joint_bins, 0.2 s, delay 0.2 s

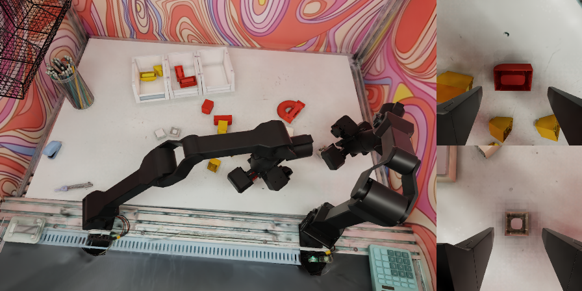R joints -29 85 52 -50 -22 -69, 263 -379 63, 30 27 -91, 66 -75 0, 49. L joints -72 140 132 -84 -7 65, 162 -128 63, 11 8 -99, -67 74 -2, 66. Camera -159 -29 811, 47 2 -88, 8 -100 2

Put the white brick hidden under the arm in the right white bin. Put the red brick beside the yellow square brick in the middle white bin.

133 137 118 150 129 134 146 130 131 116 140 129 130 195
